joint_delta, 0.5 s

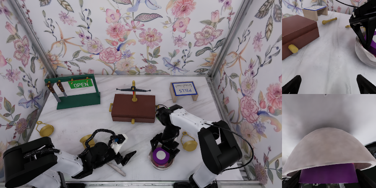R joints 27 92 57 -73 -24 63, 142 -153 69, -45 24 -86, -62 -77 11, 85. L joints -60 89 12 56 -5 -3, 194 7 68, 56 -76 -35, -80 -59 0, 93. Camera -144 -53 865, 64 0 -77, -1 -100 0

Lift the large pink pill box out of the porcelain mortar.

R500502501503500500491 L500500500500500500501
